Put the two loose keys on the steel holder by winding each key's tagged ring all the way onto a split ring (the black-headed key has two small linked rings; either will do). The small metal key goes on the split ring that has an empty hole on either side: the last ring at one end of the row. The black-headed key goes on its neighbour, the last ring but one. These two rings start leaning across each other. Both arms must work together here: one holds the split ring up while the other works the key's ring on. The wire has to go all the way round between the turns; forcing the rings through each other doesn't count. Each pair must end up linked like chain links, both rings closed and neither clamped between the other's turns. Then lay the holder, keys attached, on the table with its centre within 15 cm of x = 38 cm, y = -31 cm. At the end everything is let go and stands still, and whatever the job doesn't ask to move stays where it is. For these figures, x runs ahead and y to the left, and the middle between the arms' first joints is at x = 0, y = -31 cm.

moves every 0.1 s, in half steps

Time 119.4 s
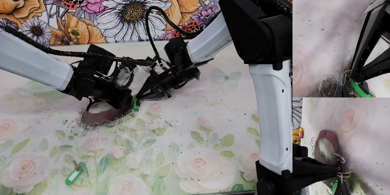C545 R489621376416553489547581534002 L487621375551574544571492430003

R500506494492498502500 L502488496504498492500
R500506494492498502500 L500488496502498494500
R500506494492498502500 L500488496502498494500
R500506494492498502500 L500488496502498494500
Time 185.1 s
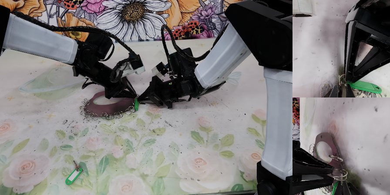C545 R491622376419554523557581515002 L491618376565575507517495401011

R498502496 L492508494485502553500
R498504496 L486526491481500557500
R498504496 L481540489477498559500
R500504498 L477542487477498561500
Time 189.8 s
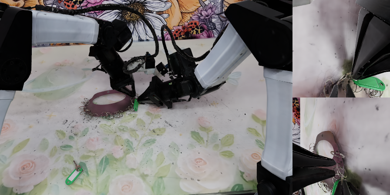C545 R491622376419554522557581514002 L489620378538593497518490402011

L500492500
hold
L498502496
L498502496
L498502496
hold
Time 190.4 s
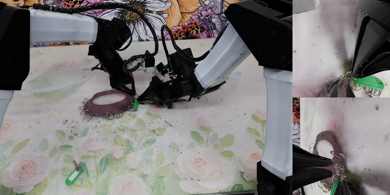C545 R491622376419554522557581514002 L489619378538592498518490402011

hold
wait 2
L500502502500500496500
L500504506502500492500
L500506506503500490500
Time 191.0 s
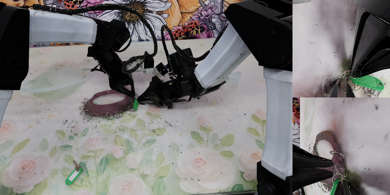C545 R491622376419554522557581514002 L488620377539592497518489402011

L503506510505500490500
L507504510507500488500
L511502511507502488500
L510504509507500488500
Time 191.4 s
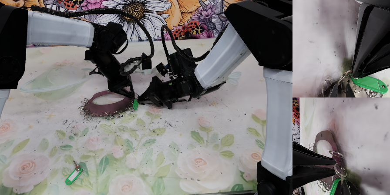C545 R491622376419554522557581514002 L488621378543590497518488402011

L512504509507500488500
L510504509505500490500
L510502509504502494500
L508502508
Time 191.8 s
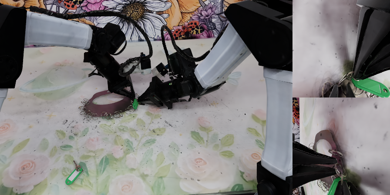C545 R491622376419554522557581514002 L489621378546589499518489402011

L506502506
L506504504
L506504506
L504504504
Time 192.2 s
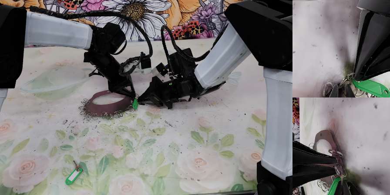C545 R491622376419554522557581514002 L489621378547588499518490402011

L504504502
L502504502
L502506500
L500506500
L500506500
L500506500
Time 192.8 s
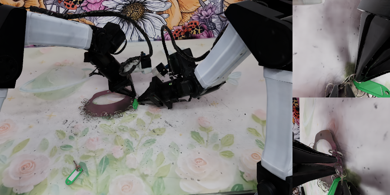C545 R491622376419554522557581514002 L489621379547588500518490402011

L500506500
L500506498
L500504498
L500504500
L502506500
L502508500498498498500
L504508500
L504508498500498496500
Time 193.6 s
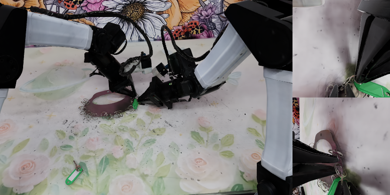C545 R491622376419554522557581514002 L490621379548588500517491402011

L502508496
L500508492498498502500
L501504490
L501502490
L499502490498498504500
L499502490498498506500
L499500488496498506500
L499500486496498508500
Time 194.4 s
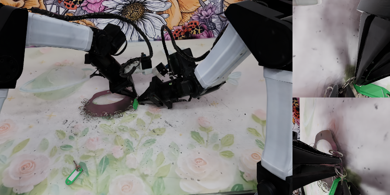C545 R491622376419554522557581514002 L490622379548587500517491402011

L499500486498498508500
L499498488498498508500
L499496488498498508500
L499496488497498510500
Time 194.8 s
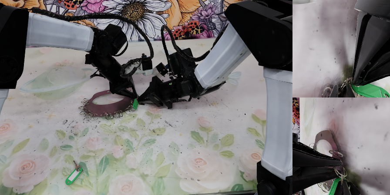C545 R491622376419554522557581514002 L490622378548588500517491402011

L499494490498496508500
L501496490498496508500
L498496492498496506500
L498496492498498506500
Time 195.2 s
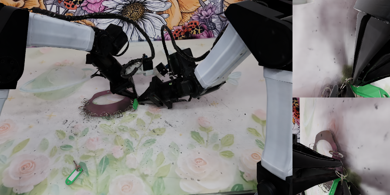C545 R491622376419554522557581514002 L490622378547588500517491402011

L498494492498498506500
L498494492
L498496494
L500496498
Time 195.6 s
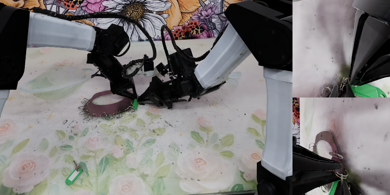C545 R491622376419554522557581514002 L490622377544590499518490402011

L500496498
L500494498
L500496500
L500494500
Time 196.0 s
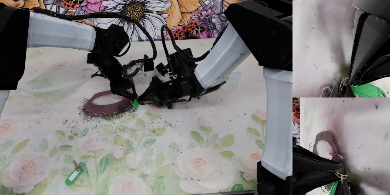C545 R491622376419554522557581514002 L490622377544590499518490402011

L500496500
L500496502
L500496502
L500496502
L500496502
L500492502500500504500
L500490502497502512500
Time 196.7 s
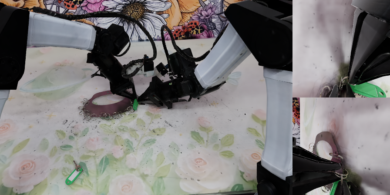C545 R491622376419554522557581514002 L490621376543590498518489402011

L500490502495502516500
L496500502493502520500
L488522495487502525500
L480540491482500529500
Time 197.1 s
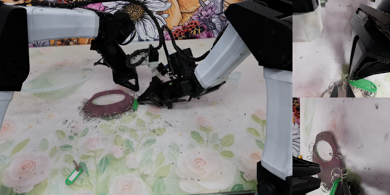C545 R491622376419554522557581514002 L492614379538592499518492402011

L481544489483500525500
L481542487487500517500
L485538489491500512500
L488536495493500510500
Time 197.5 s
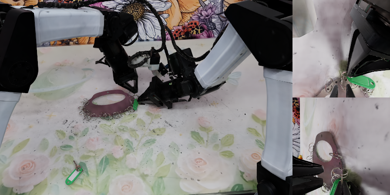C545 R491622376419554522557581514002 L491615377532595495518489402011

L490536497494500508500
L492534498494500506500
L494530500
L496520502
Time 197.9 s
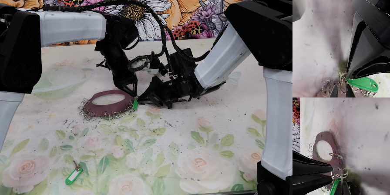C545 R491622376419554522557581514002 L490619377529595492519486403011

L498508504
hold
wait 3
L504500504
L504500504502500500495
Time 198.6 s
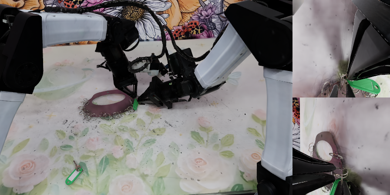C545 R491622376419554522557581514002 L490620377529595492518486403009

L504498502502500500495
L500498502502500500495
hold
hold
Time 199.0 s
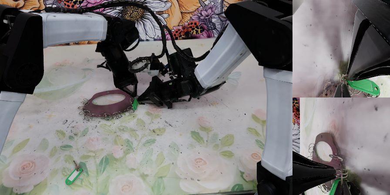C545 R491622376419554522557581514002 L490620377529595492518486403003

hold
hold
L500498500500500500508
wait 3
R500500500500504500500 L500498500503498488505
R500498500500506502500 L498498500507498476500
R500498500500510502500 L500498498508496466500
R500496500502514500500 L502496500508496458500
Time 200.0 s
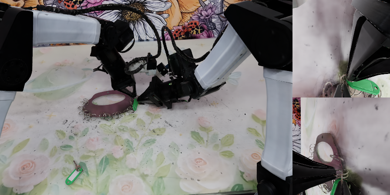C545 R491622376419553523557581513002 L490620376538592496518489402003

R502496502502516500500 L502496500508496456500
R502492504504518500500 L504496500510496457500
R502488504504518500500 L506496502510496457500
R504488504504518500500 L506494502510496457500
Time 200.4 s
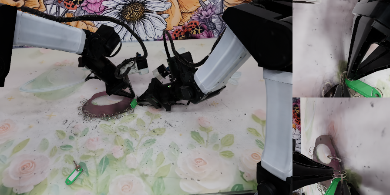C545 R490623376420553528557581510002 L489620376556583502518490402003

R504490504502518500500 L506494502508496456500
R506490504502518500500 L506494502508496456500
R504490504502518498500 L506492502508496454500
R504490502504518498500 L506492500508496454500
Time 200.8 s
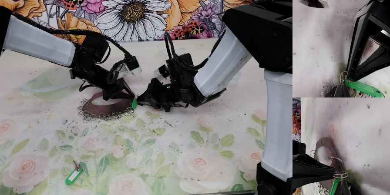C545 R490622376422553533558581507002 L488620376572569507518491402003

R504490502502514498500 L506490500506498466500
R506492502502510500500 L508490500503498480500
R506492502502508500500 L506490500501500490500
R504492500502506500500 L506490498500500492500
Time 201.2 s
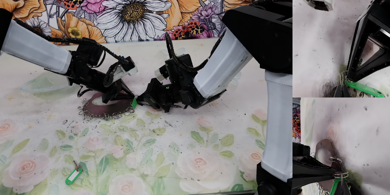C545 R491622376423553536558581505002 L489620376577563509518492402003

R504492500 L506488498500500492500
R504492500 L506490500500500492500
R502492502 L504490500500500494500
R502494502 L502490502
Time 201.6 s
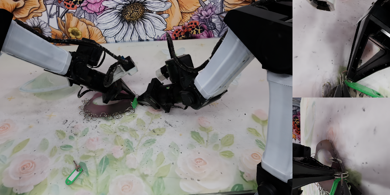C545 R491621376424553538559581504002 L489620376578562509519491402003

R500496502 L502492500
L500494500
L500494500
L500494500
L500494500
L500494500
L500494500
L500494500
L500496500
L500496500
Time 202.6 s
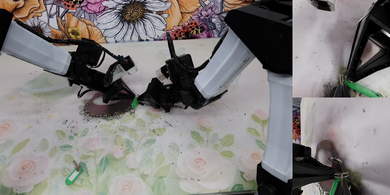C545 R491621376424553538559581504002 L489620376579561509519491402003

L500496500
L500496498
L500496498
R498492500500502508500 L500490498502500492500
R498484500499506518500 L498482498505500486500
R498474500496512530500 L498472500507500478500
R496468502496516538500 L500466502508498472500
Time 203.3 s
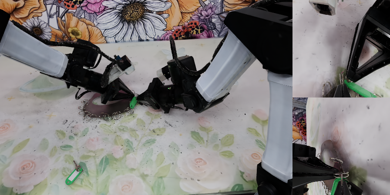C545 R491619375421547539552586502002 L489618375583555510517491402003

R496460504494518544500 L500460506510496468500
R496458506491520548500 L498456508512496467500
R496460508491520550500 L497454512512496465500
R495460510491520550500 L497452512514496465500
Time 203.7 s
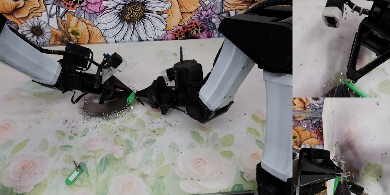C545 R490613375416531544532595494002 L487613374590541512517491402003

R496462508492518544500 L501454512514496469500
R498464508494516540500 L505456512514496471500
R500474508497512526500 L507466510511498481500
R500488506497508516500 L506480508507498488500
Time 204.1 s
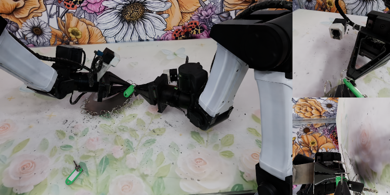C545 R490608376415518549516598491002 L487608375594529516519493402002

R502500502496506508500 L506492506504500494500
R502510500496504504500 L506500502
R500514498 L506504502
R500516498 L506504502
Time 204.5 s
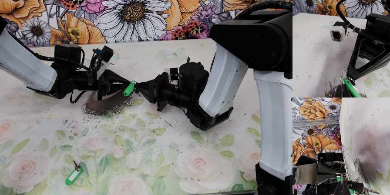C545 R490606377415515550511599491002 L487606376595527516518494402002

R500516498 L506506502
R500516498 L504506502
R500518496494500496500 L502508502
R500516496494500496500 L502508502
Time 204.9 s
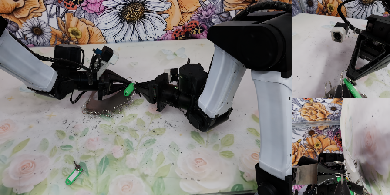C545 R490606377415514551511599491002 L487606376595526517519494402002

R500514496 L502506502
R502514496 L502504500
R502512496
R500510496
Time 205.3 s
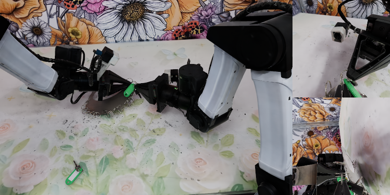C545 R490607377416515552511599490002 L487606376595526516518494402002

R500508498
R500508498
R500506498
R500504498
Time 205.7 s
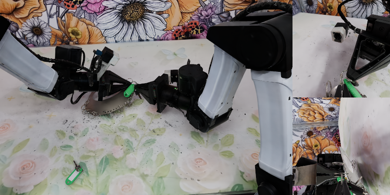C545 R490608377416516552512599489002 L487607376595527516519494402002

R500504498
hold
hold
hold
